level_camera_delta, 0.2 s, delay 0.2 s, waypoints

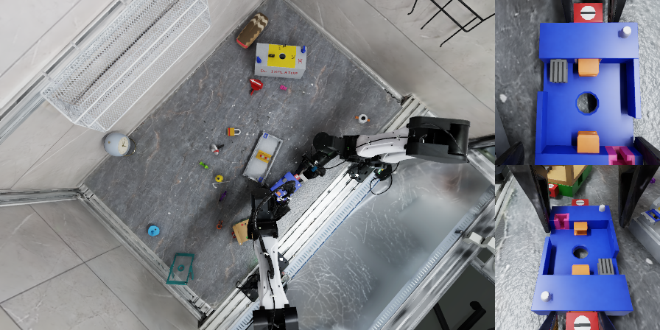R 195 900 23, -63 50 -59, -68 0 73, 31. L 104 897 -47, 36 85 40, 70 4 -71, 86. Camera 928, 0 100 7, 100 0 0

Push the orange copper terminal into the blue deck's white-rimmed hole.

R499497501500499502499 L501506489494500501501
